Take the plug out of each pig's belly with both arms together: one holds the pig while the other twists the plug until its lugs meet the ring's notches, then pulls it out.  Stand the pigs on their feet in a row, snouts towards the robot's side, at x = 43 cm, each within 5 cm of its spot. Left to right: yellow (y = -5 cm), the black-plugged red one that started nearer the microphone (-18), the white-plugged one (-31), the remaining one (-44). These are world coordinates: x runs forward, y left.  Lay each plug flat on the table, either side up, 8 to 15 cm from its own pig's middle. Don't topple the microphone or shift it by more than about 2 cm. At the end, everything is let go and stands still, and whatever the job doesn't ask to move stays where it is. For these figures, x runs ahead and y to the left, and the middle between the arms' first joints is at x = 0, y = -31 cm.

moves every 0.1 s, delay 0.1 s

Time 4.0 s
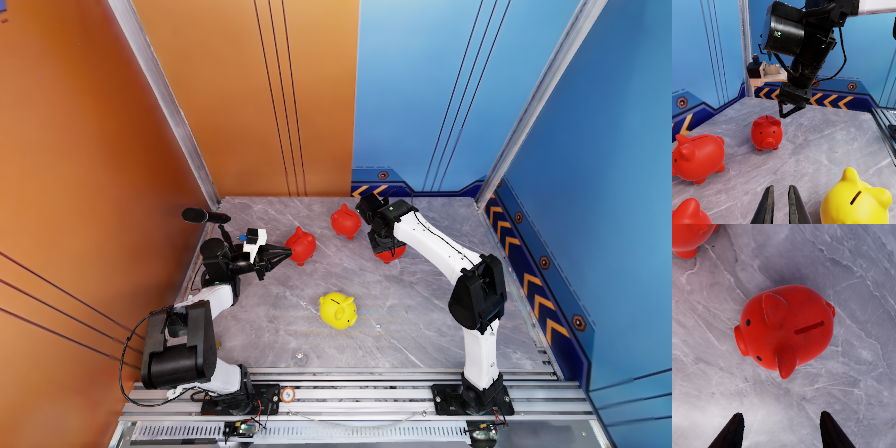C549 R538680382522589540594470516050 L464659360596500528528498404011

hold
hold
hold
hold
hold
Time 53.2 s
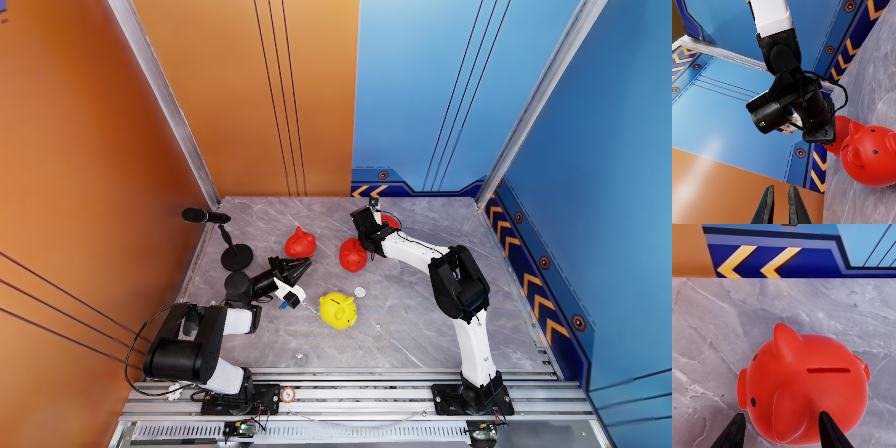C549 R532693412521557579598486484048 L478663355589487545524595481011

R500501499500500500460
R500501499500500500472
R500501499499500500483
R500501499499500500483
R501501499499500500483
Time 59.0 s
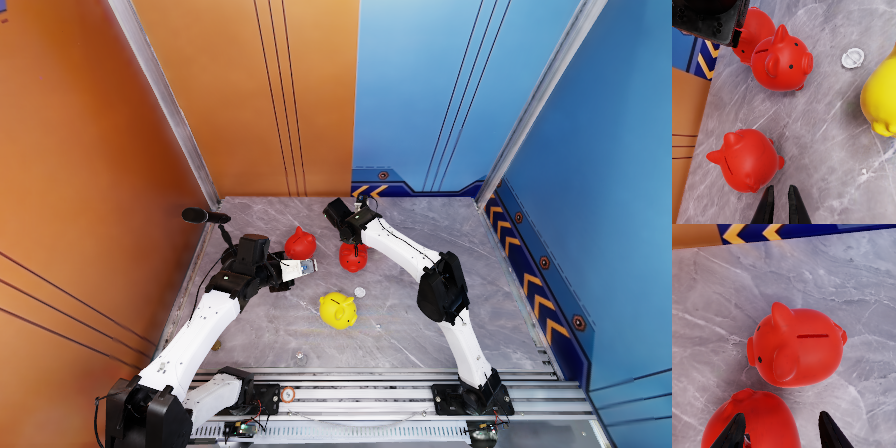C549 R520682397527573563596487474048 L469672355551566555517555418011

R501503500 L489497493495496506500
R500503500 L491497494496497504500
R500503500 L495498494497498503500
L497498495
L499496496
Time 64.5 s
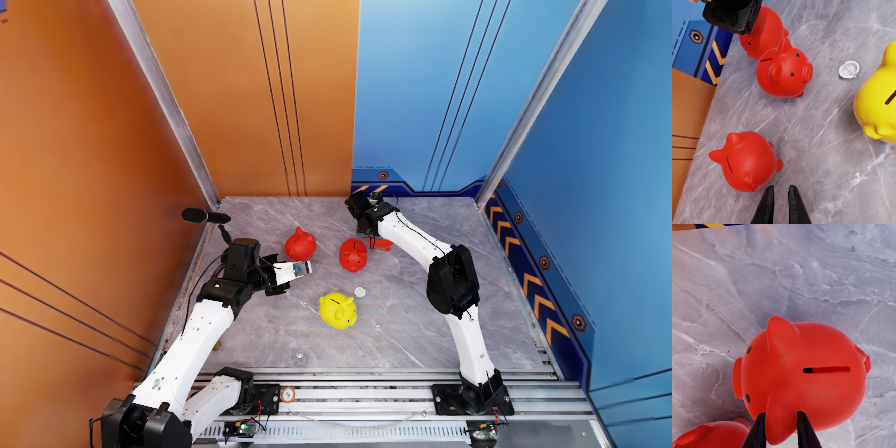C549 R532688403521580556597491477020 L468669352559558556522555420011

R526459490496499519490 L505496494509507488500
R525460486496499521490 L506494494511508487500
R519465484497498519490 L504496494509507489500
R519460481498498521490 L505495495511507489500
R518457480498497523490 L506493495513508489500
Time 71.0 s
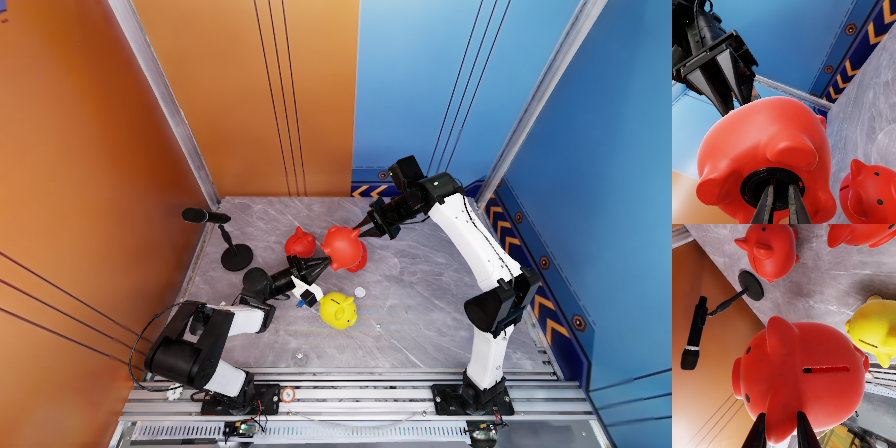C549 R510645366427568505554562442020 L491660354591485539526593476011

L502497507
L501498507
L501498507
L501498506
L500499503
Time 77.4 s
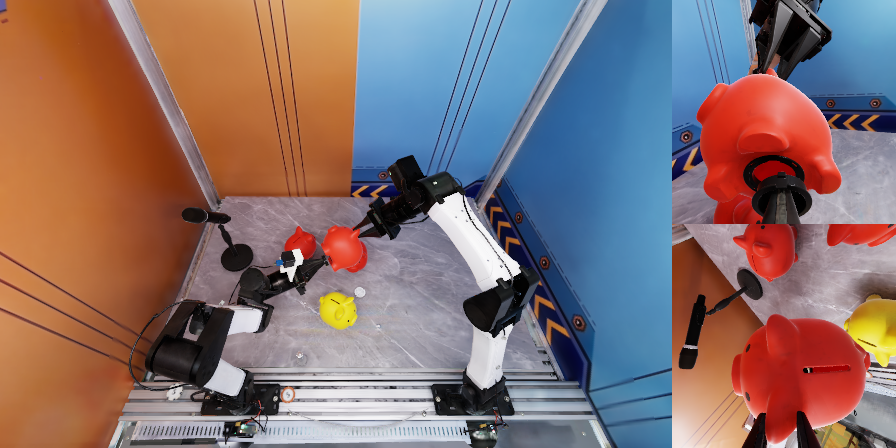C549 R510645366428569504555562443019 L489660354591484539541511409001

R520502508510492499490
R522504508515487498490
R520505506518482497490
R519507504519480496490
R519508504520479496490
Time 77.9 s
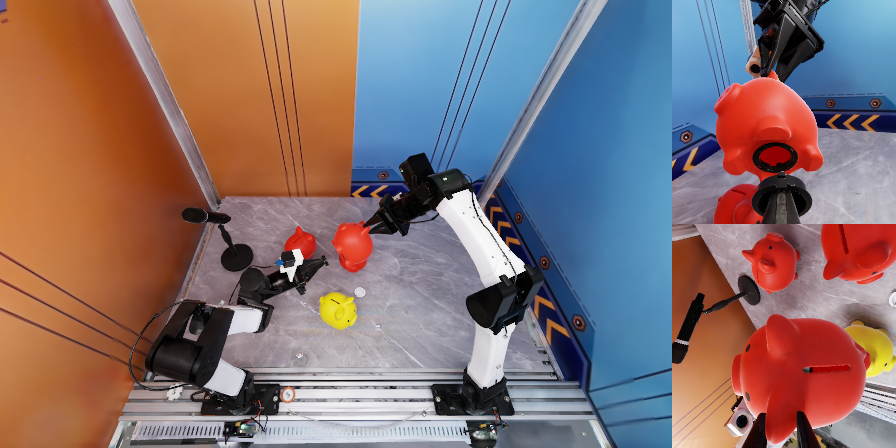C549 R519646370429570507564567462019 L489660354591484539541511409001

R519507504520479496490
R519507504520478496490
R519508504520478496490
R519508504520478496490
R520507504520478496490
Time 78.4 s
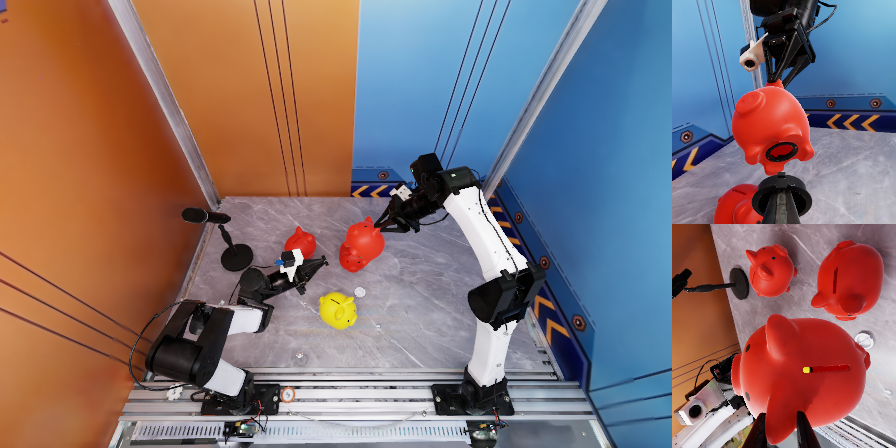C549 R527649373432572508572569497019 L488660354591484539541511409001

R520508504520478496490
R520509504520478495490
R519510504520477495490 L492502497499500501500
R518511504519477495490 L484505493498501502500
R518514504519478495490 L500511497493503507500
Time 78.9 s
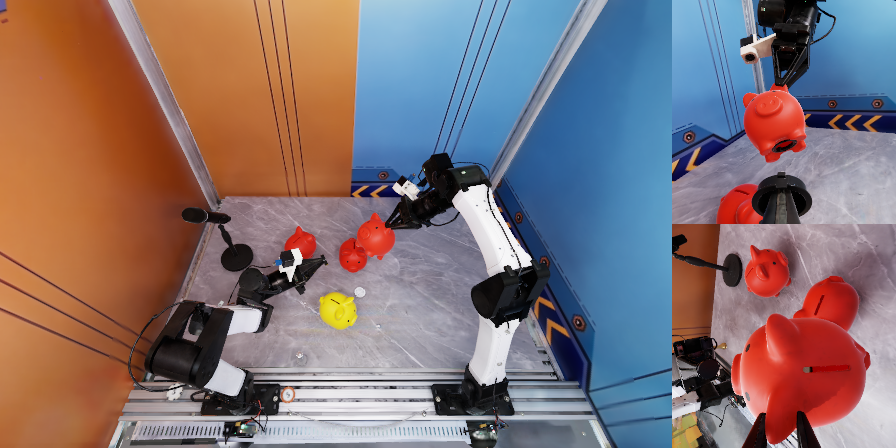C549 R534651376433574509572561532019 L486659354590483541543512411001

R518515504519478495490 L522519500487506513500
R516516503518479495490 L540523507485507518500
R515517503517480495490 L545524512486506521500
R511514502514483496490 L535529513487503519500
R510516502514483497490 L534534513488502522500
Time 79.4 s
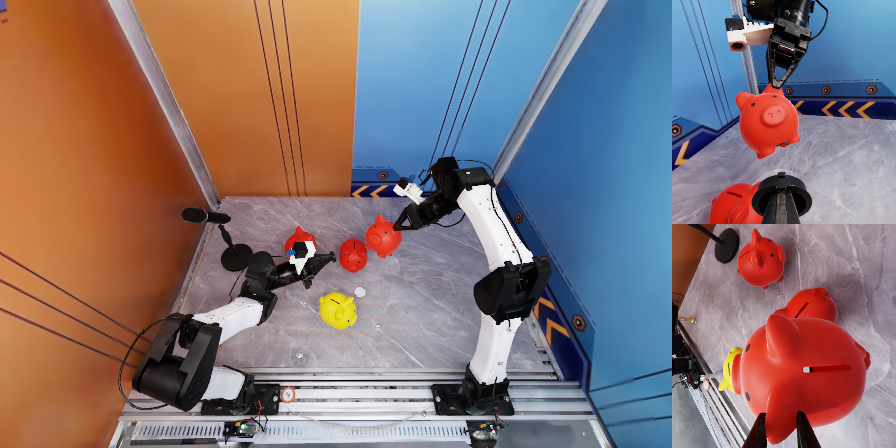C549 R541656378435576509564547561019 L497659357593500536536511407001

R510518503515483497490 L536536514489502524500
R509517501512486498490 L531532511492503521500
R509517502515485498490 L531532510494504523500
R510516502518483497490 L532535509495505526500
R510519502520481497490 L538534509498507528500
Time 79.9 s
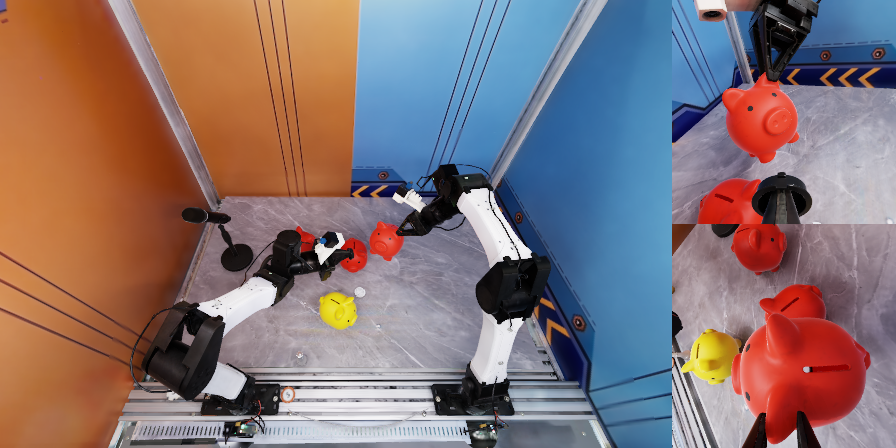C549 R544665380436576508552535578019 L509665363591525533531515406001

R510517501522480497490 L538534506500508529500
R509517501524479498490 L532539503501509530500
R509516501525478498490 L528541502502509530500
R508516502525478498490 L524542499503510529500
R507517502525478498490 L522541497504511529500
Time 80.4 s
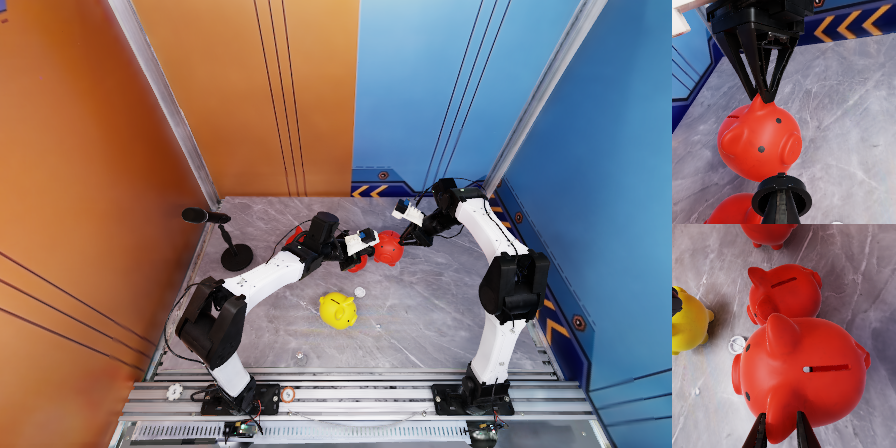C549 R547676381437577508533517593019 L523669367583547528516527405001

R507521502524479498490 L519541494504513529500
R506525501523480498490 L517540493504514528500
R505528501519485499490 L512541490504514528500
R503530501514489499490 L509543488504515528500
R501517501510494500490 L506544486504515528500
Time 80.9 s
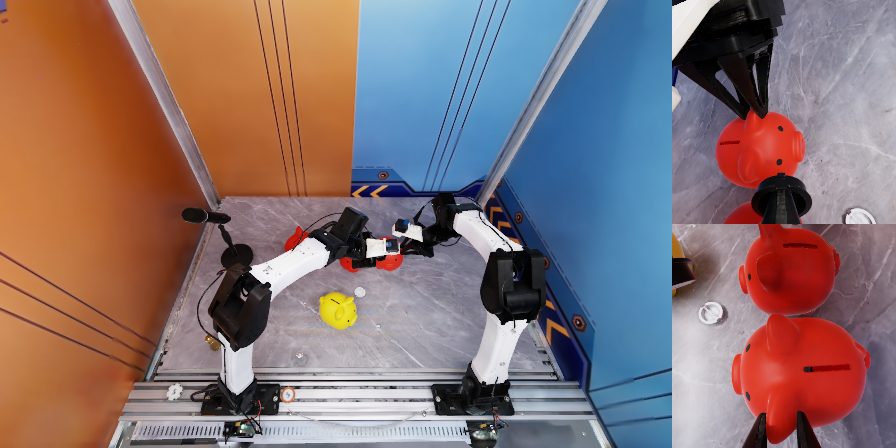C549 R550691381437577510509494599019 L531679368567570523491539408001

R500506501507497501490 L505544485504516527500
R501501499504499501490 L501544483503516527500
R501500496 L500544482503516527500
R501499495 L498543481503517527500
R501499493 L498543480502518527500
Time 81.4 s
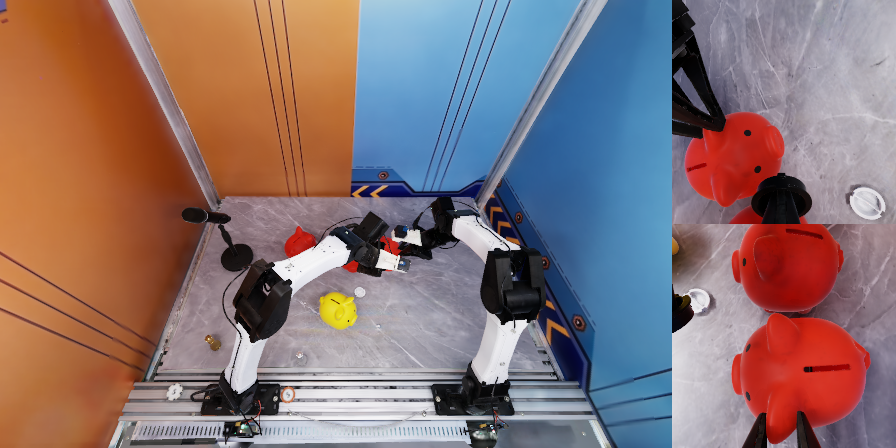C549 R549693383436576514505487599019 L534690365548585521464541416001

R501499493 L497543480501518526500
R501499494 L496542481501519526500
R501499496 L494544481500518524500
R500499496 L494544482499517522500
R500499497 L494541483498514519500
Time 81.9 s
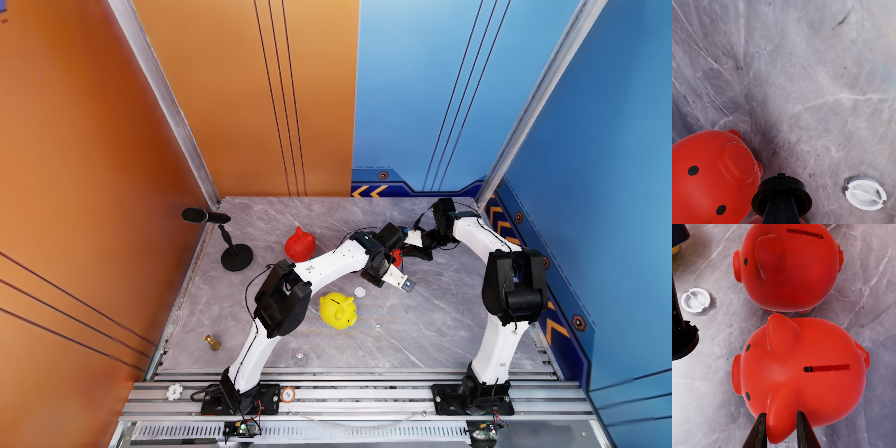C549 R550693383436575514506486599019 L534701362529594519438533429001

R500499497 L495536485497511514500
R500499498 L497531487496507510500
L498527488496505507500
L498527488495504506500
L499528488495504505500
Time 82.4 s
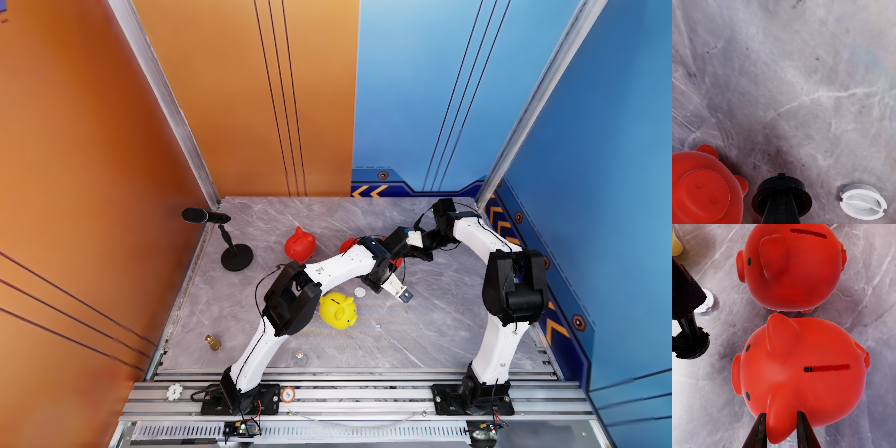C549 R550693382436576514506487599019 L533707361521596519431528434001

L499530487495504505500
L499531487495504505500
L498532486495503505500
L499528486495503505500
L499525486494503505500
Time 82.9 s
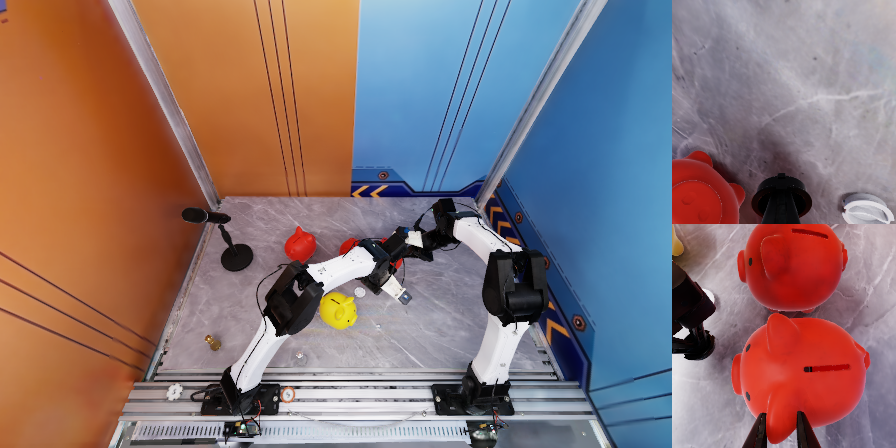C549 R550693382436576513506487599019 L533710361521596519430528434001

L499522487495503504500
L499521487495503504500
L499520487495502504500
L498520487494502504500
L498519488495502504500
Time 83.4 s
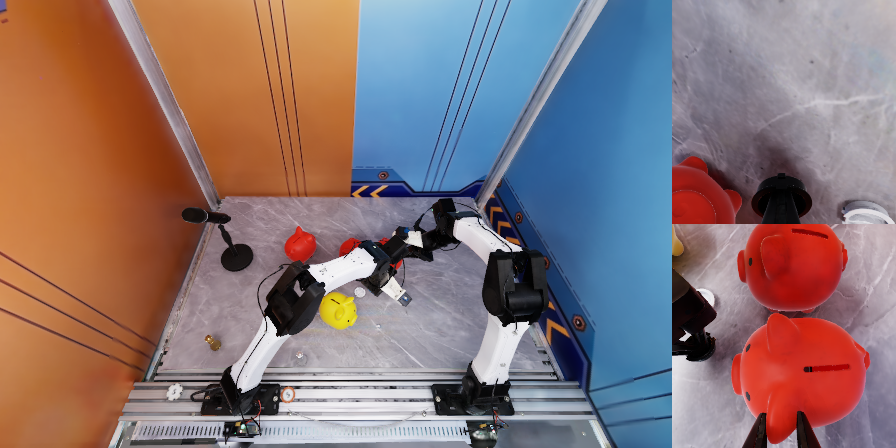C549 R550693382436576513506487599019 L534712360520596518429527435001

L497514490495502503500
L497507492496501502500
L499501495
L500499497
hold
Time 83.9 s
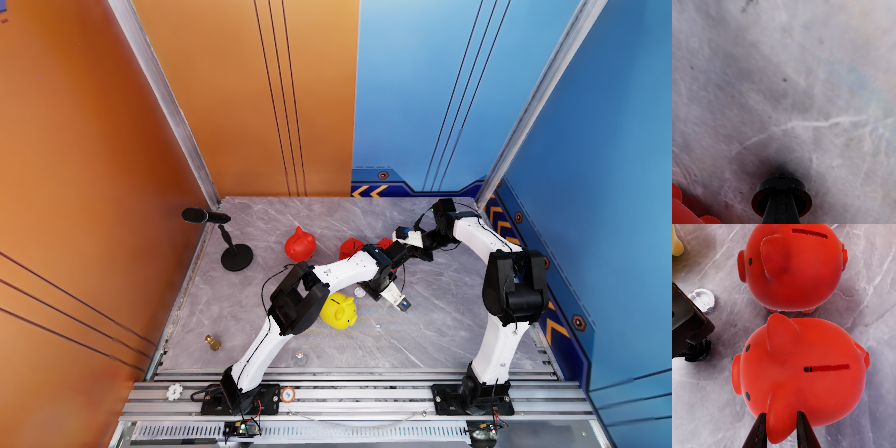C549 R550693382436576513506487599019 L533716358518597514427522435001

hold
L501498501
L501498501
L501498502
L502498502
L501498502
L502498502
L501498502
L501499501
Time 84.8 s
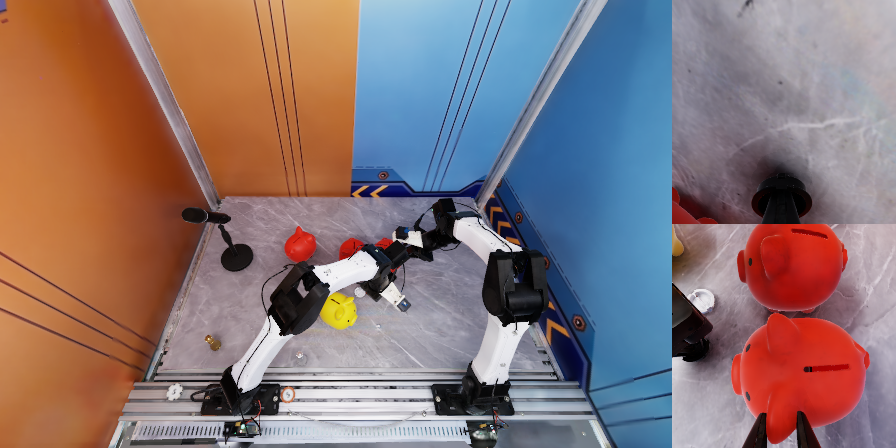C549 R550693382436576513506487599019 L533715358518598513427522435001

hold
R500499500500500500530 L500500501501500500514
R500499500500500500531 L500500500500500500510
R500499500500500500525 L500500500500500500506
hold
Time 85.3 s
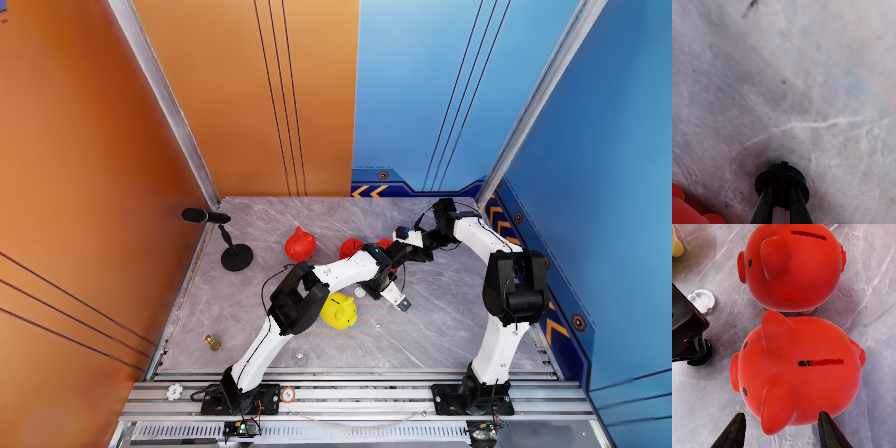C549 R550692382436575514506487599048 L533715358518597514427522435011

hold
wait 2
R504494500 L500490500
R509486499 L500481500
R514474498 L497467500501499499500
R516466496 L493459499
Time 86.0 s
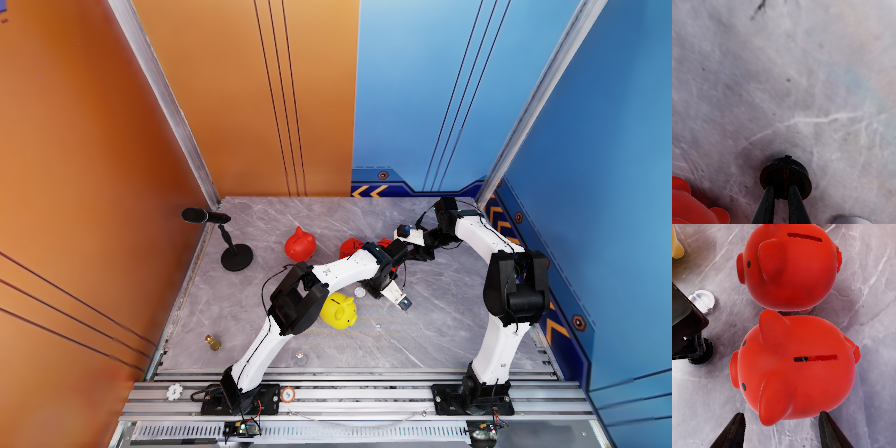C549 R552689383436575515508487599048 L534712358518597514427523435010

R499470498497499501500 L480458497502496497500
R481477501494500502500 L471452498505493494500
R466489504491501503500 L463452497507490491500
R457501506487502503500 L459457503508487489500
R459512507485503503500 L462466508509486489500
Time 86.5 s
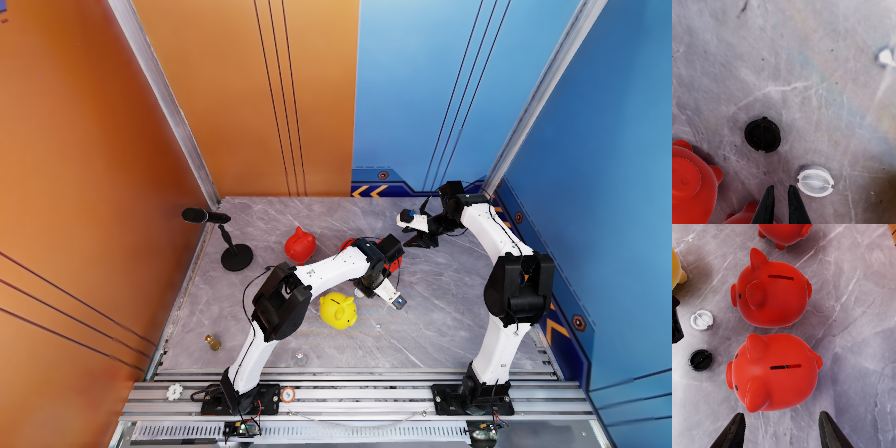C549 R546676386434573516508486599048 L523701354519597516431525432010

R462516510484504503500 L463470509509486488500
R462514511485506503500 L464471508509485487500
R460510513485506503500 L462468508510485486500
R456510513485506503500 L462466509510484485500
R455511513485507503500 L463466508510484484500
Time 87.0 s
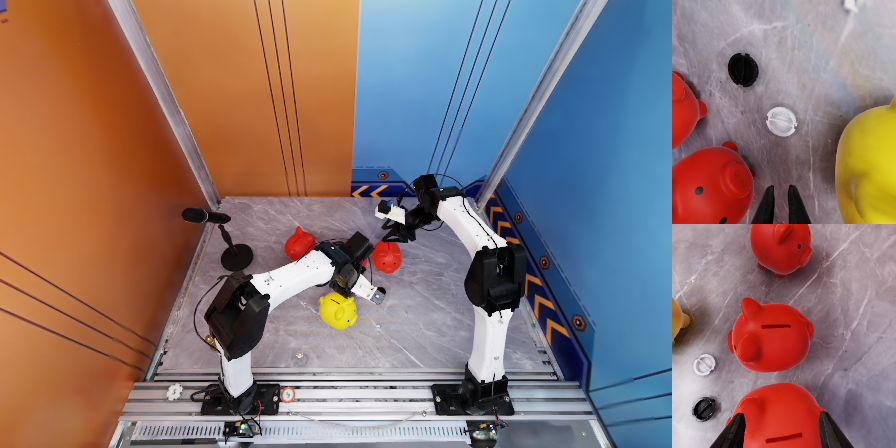C549 R531676391431572509513500599048 L506694353526593525446536424010

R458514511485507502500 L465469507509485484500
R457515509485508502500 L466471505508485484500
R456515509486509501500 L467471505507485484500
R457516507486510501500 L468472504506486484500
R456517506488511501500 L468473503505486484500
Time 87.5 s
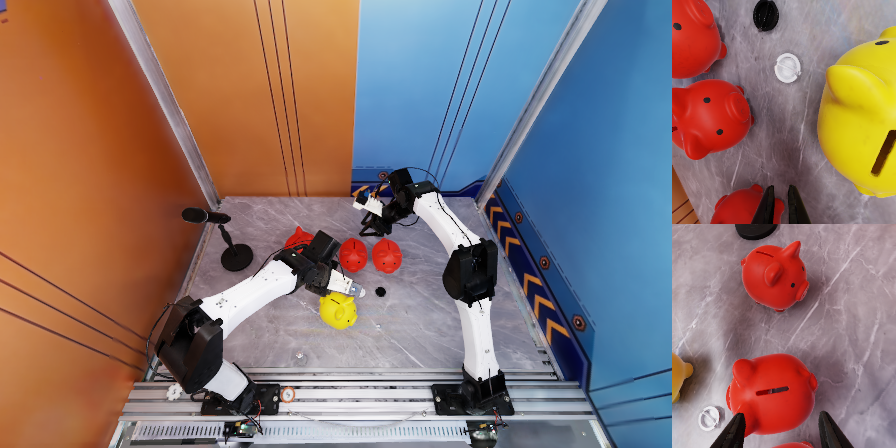C549 R513676395429570506521513597048 L491685354533587537467547418010

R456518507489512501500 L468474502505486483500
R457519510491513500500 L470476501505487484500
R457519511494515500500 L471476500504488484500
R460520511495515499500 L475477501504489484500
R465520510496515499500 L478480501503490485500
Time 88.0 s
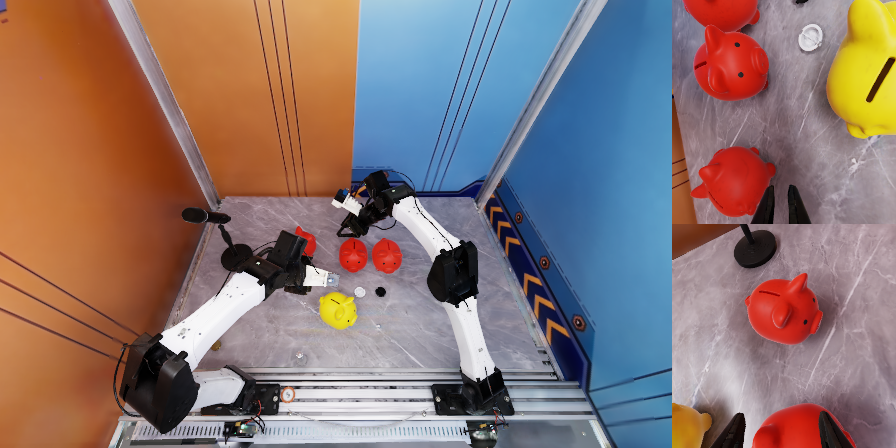C549 R498677394427568506530524592048 L478679354538581545487553416010

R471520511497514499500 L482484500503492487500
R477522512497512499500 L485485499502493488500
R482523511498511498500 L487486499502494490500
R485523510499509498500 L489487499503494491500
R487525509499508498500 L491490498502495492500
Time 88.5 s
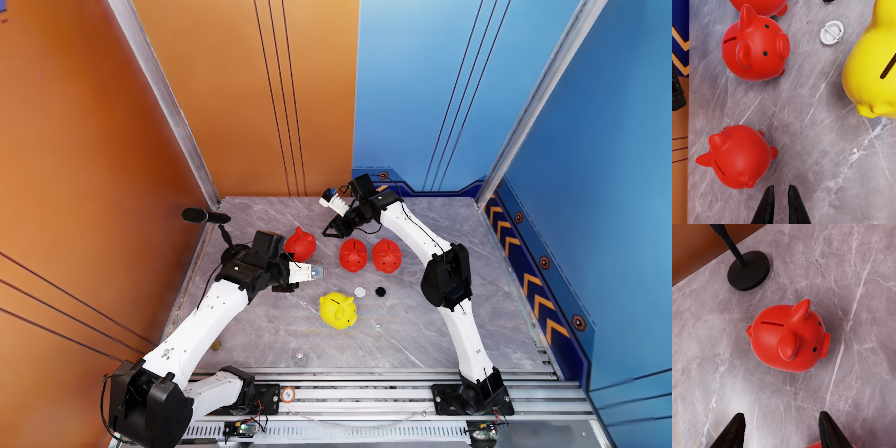C549 R488677394427567513542529586048 L471674354543575550503554416010

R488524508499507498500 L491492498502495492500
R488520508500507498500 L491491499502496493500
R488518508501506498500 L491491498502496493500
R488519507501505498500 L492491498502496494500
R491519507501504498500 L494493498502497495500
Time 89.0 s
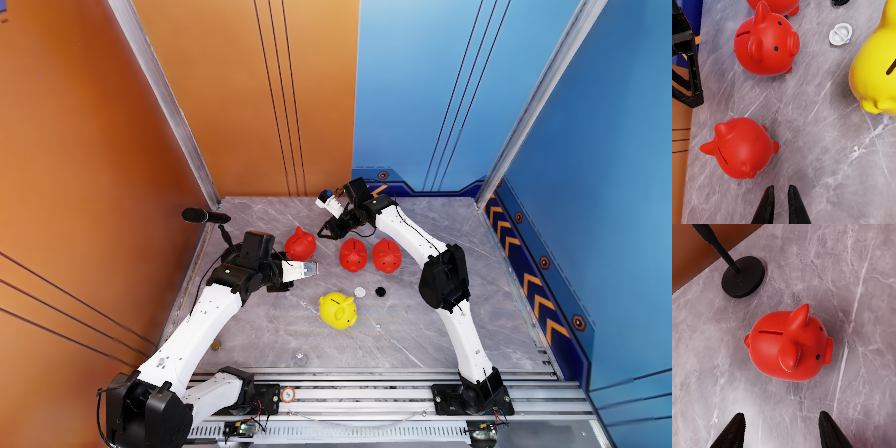C549 R484678394427567516546531583048 L467672354545573552510554416010

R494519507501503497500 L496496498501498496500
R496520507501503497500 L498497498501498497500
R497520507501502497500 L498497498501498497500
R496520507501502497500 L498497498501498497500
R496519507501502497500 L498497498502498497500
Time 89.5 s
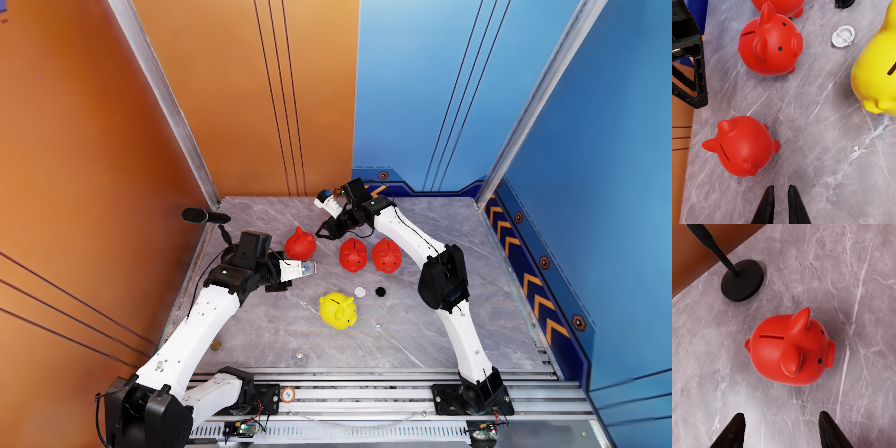C549 R483679394427567517548531582048 L467672354545572552511553416010

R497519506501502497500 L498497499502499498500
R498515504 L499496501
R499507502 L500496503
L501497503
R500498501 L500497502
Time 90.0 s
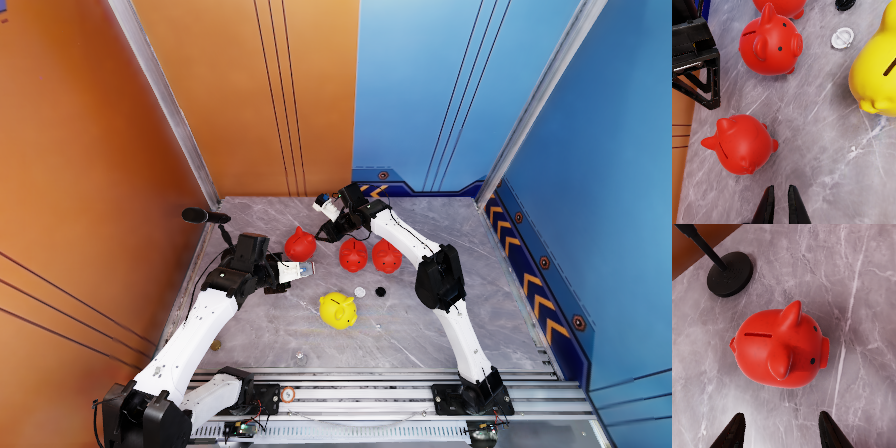C549 R483684395430569519550529582048 L466672353546571553513554417010

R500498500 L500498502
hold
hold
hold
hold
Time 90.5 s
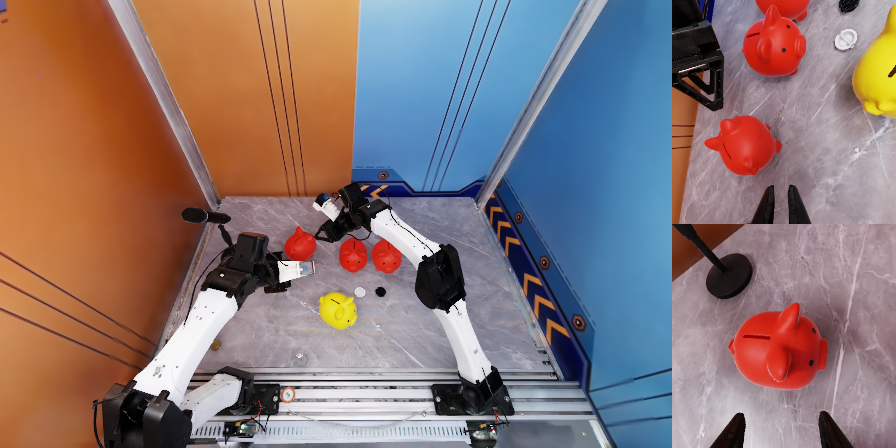C549 R483684396430569519550528582048 L466671353546571554513554417010

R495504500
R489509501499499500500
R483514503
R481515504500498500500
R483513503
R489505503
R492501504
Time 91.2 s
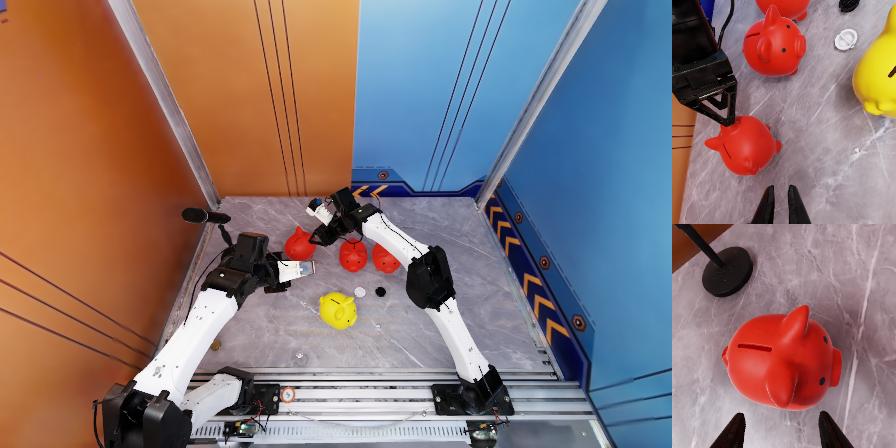C549 R476691396430569516548529583048 L466671353546571554513554417010

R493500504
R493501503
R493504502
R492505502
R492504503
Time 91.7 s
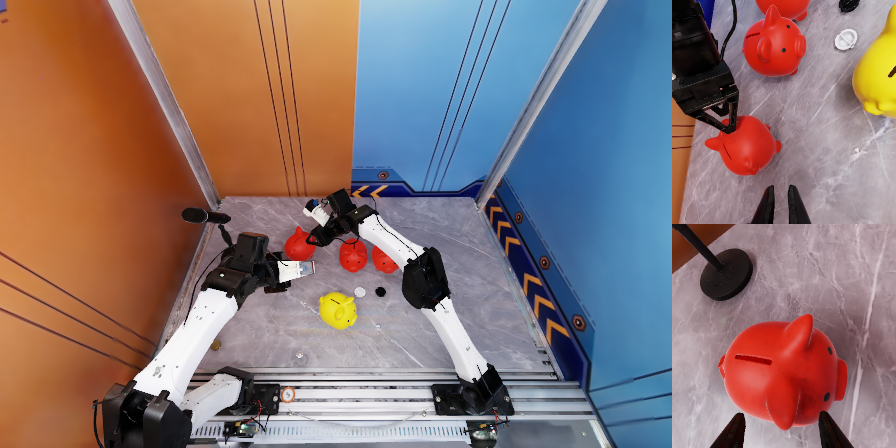C549 R473692397429569517548529583048 L466671353546571554513554417010

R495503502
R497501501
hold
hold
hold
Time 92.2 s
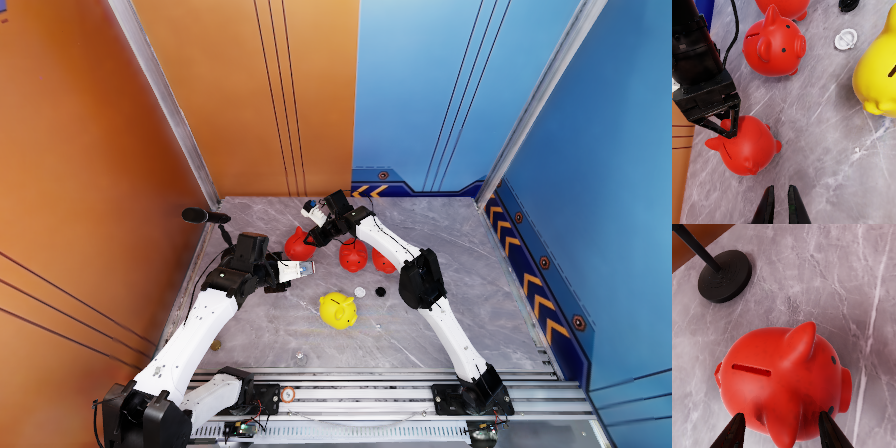C549 R472693398429568517548529583048 L466671353546571554513555417010

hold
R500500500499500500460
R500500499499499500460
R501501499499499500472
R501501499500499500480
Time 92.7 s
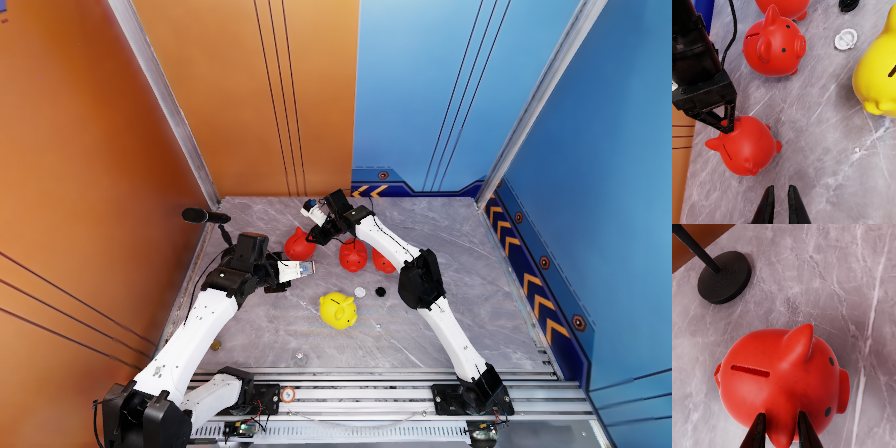C549 R472693398429569517548529583021 L466671353546571554513555417010

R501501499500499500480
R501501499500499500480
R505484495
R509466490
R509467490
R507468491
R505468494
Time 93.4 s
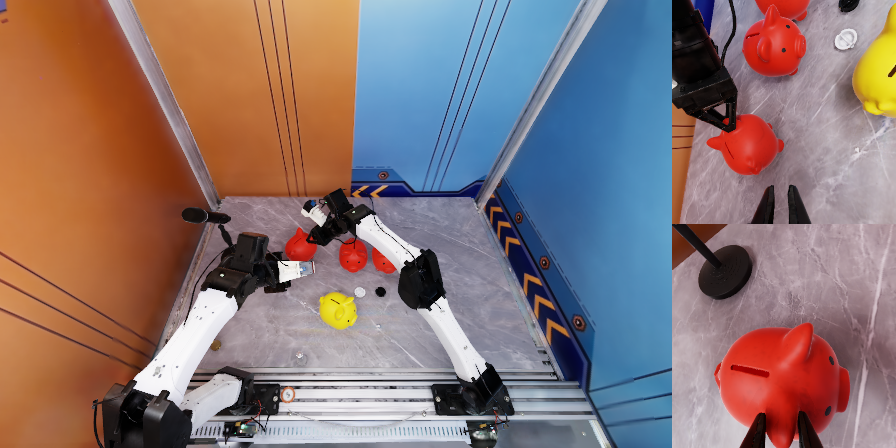C549 R473693396431571515549530582021 L466671353546571554513555417010

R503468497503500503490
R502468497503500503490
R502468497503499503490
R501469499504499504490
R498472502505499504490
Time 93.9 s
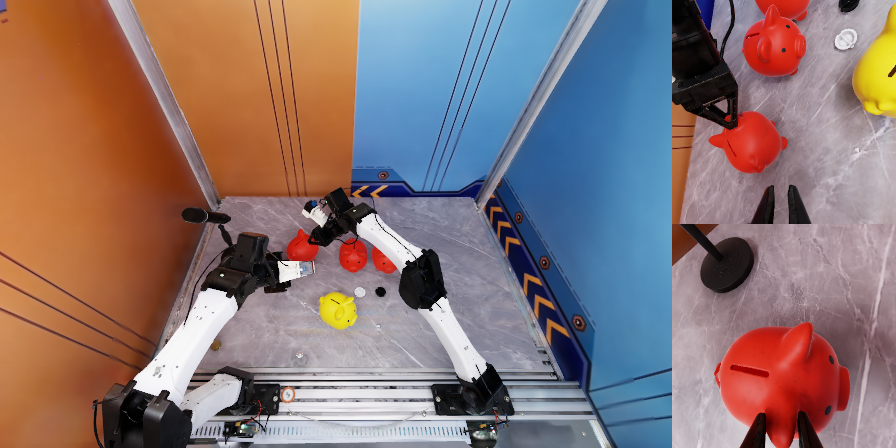C549 R474690394432572514549531581021 L466671353546571554513555417010

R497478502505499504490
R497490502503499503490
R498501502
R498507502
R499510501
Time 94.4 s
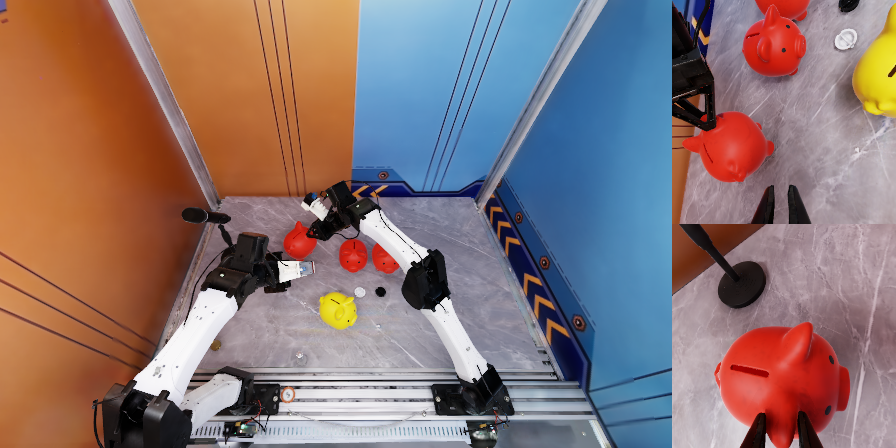C549 R474682395428568517547529583021 L466671353546571554513555417010

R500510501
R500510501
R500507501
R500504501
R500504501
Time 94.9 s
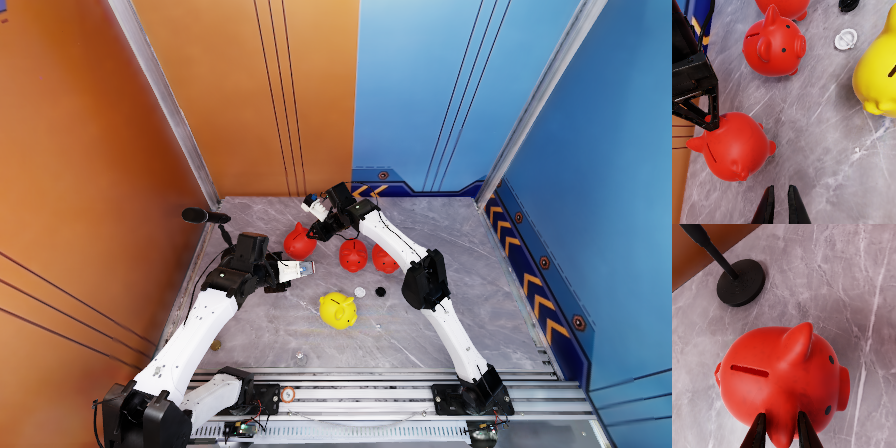C549 R473683395429568516547529583021 L466671353546571554513555417010

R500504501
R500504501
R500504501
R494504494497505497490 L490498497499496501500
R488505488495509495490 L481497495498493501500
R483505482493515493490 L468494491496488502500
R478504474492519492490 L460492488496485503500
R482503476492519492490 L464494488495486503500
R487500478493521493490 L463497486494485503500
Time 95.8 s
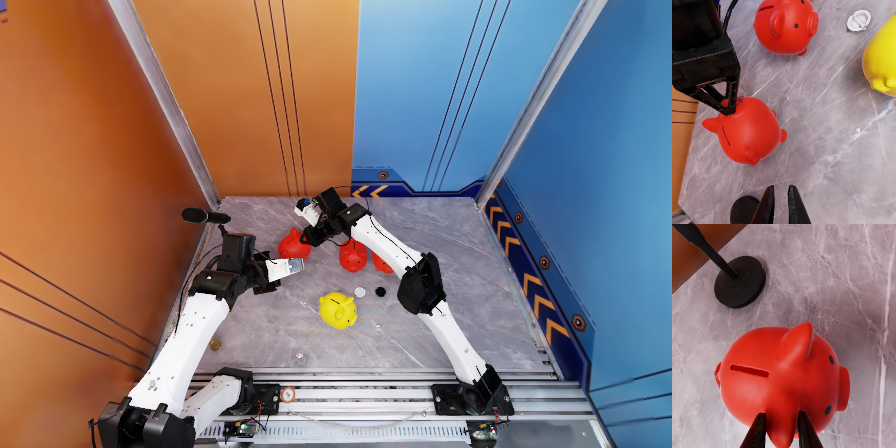C549 R467685389434572519556531577021 L457668352539572558522553418010

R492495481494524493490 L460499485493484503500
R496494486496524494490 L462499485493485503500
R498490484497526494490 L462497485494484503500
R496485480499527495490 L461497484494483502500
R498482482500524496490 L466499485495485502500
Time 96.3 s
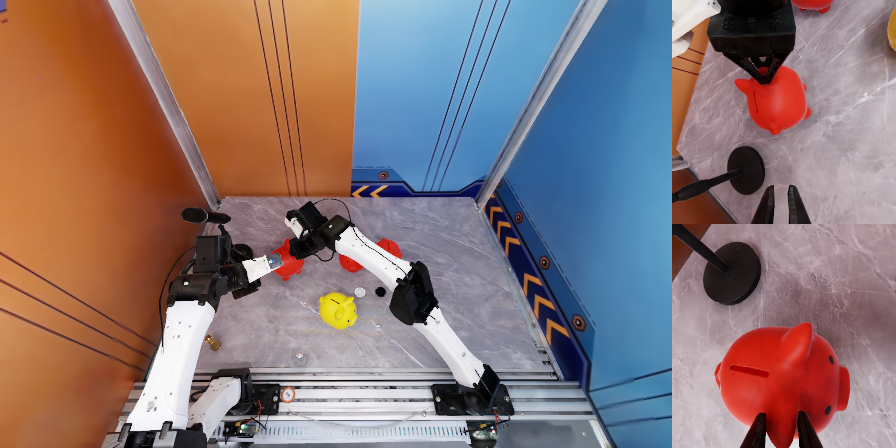C549 R460689378447580527575530559021 L440665348524576561540550423010

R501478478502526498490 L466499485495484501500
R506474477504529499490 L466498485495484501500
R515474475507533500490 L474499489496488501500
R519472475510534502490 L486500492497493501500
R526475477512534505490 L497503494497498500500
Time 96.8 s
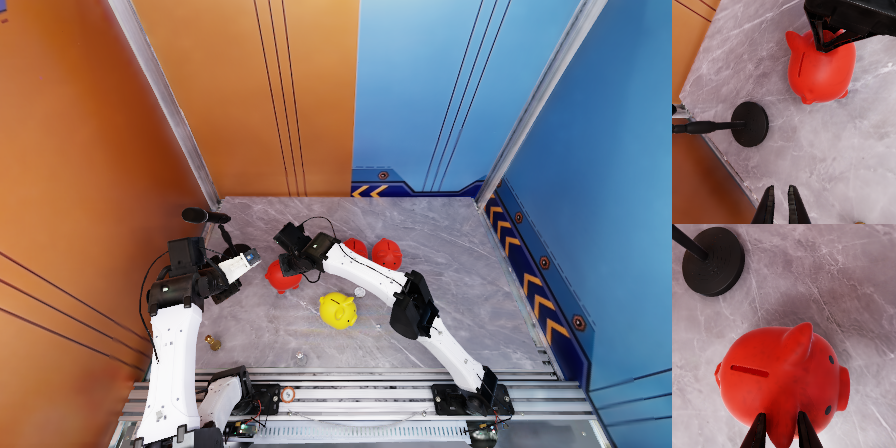C549 R460689363462584539590524537021 L429663345512578562554547430010

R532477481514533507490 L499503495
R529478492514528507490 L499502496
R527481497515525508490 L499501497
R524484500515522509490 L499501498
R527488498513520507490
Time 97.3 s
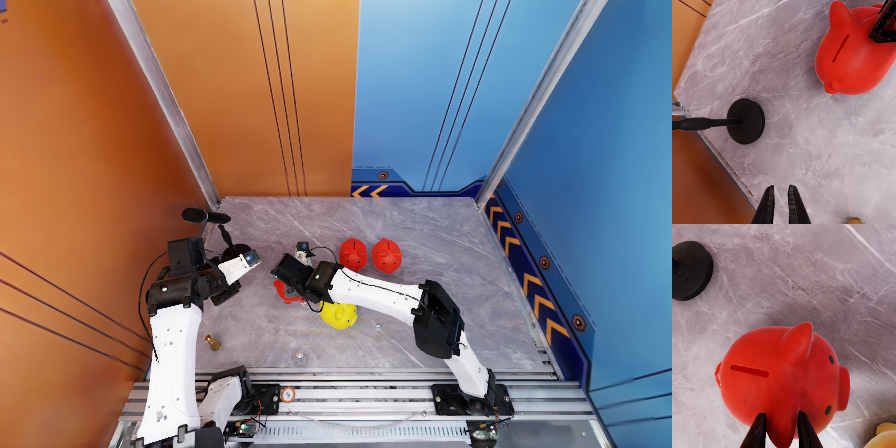C549 R468689353471579554596524517021 L429664344512579560554546429010

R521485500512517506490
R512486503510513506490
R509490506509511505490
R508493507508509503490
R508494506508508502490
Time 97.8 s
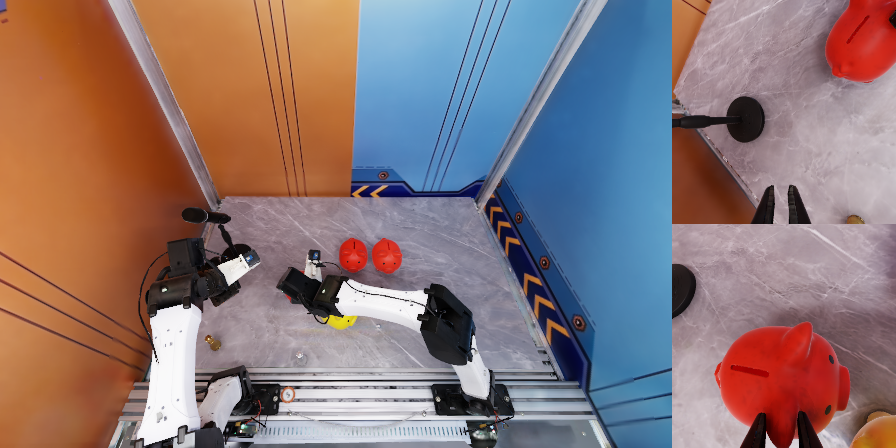C549 R473692352474574562596528506021 L428664344511579560554546429010

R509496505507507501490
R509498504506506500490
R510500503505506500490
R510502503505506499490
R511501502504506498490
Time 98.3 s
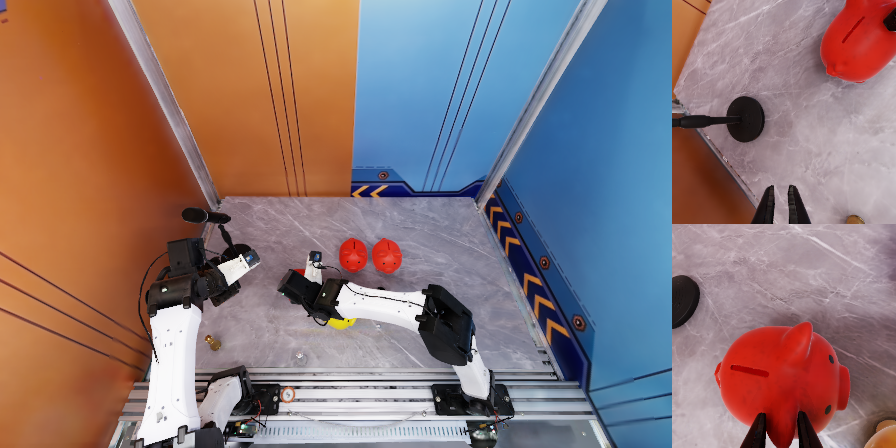C549 R472693353473571565595531505021 L428664344511579560554546430010

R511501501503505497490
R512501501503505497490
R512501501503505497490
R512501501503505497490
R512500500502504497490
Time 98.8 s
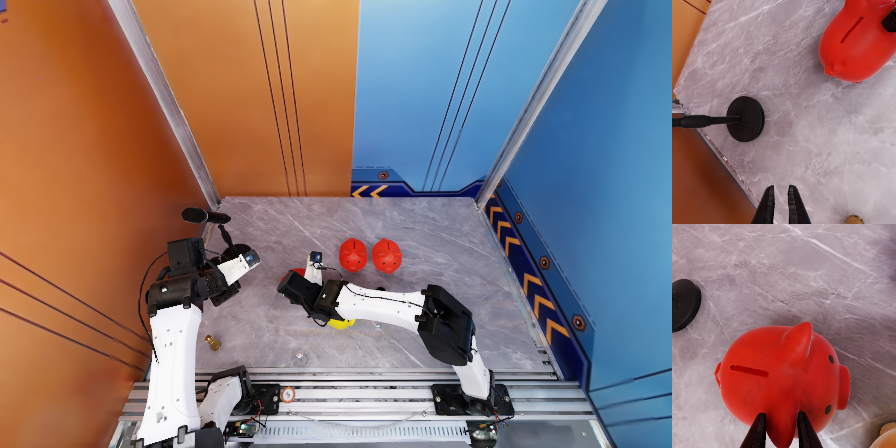C549 R472693353473570566595532505021 L428664344511579560554546430010

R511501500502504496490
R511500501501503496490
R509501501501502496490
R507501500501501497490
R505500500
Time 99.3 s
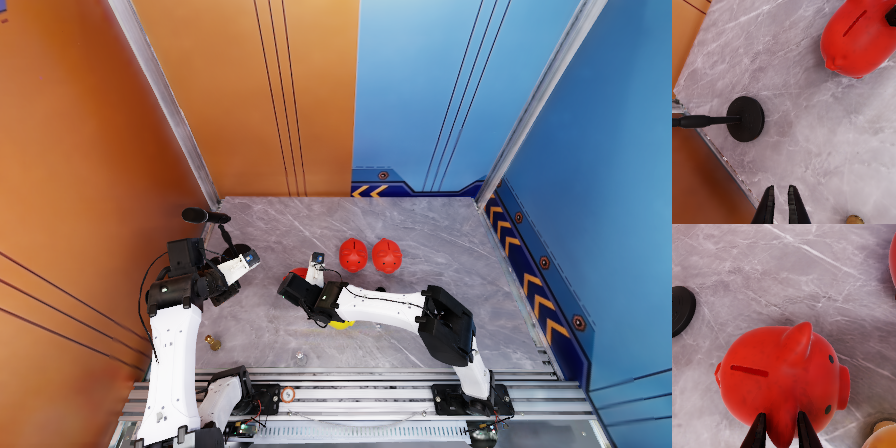C549 R474693353477569568595531501021 L428664344511579560554546430010

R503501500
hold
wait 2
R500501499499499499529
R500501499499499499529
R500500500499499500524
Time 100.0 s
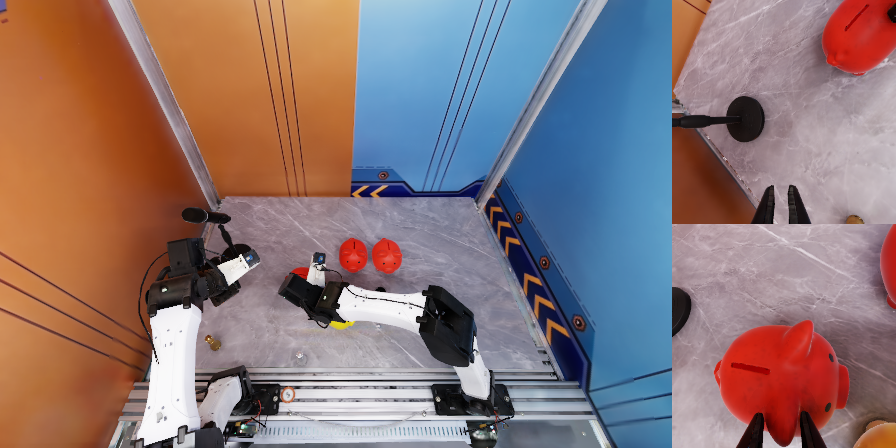C549 R476694353479570568596527501048 L428664344511579560554546430010

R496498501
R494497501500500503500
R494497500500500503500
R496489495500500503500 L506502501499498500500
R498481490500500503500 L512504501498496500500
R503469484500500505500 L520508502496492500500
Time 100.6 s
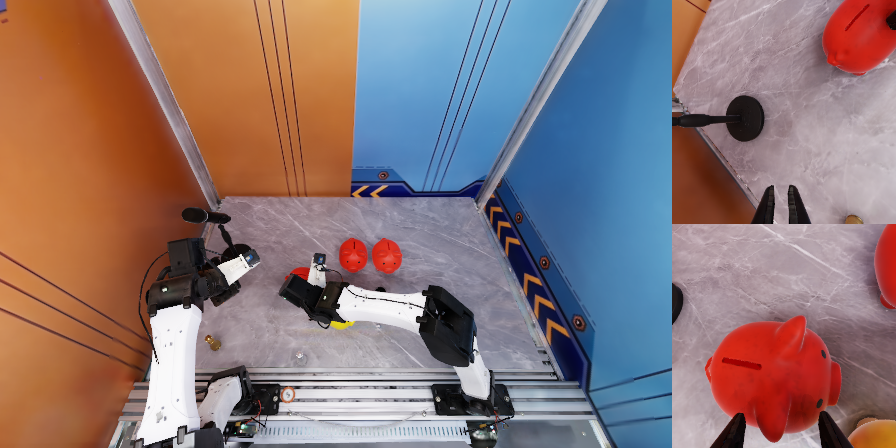C549 R476694352480571568597526502048 L429664344511579560555545430010

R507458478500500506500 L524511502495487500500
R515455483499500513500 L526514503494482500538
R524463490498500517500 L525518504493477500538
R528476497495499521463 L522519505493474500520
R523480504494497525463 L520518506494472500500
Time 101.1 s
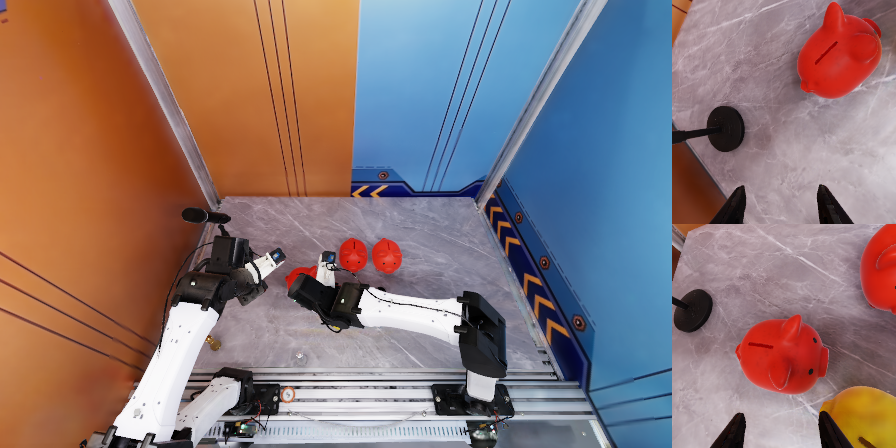C549 R482680346471568567593536504040 L444667344507584554559540430047

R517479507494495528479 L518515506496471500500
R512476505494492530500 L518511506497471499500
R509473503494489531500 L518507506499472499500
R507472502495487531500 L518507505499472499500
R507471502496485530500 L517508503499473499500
